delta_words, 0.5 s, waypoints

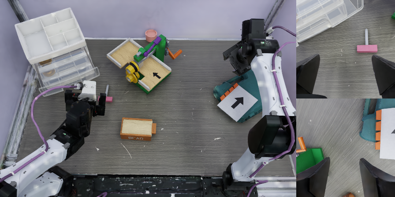R 320 743 569, 19 82 53, 56 35 -75, 50. L -230 822 465, -6 27 96, 98 20 1, 87. Camera 980, 0 87 49, 100 0 0

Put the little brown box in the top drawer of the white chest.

R right 0 L right 79 down 22 near 29 tipnear 22 cw 32 tipleft 16 open 1
